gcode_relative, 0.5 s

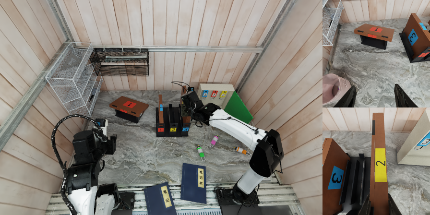R 418 -89 215, 73 0 -68, 1 -100 2, 23. L 222 306 264, 82 -8 -56, -10 -100 -1, 56. Camera -106 90 878, 62 -3 -78, -4 -100 1

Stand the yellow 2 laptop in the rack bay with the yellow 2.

T1 G91 G1 X3.0 Y1.0 Z13.8 A0.0 B0.0 C0.2 S0.0
T2 G91 G1 X0.0 Y0.0 Z0.0 A0.0 B0.0 C0.0 S56.2
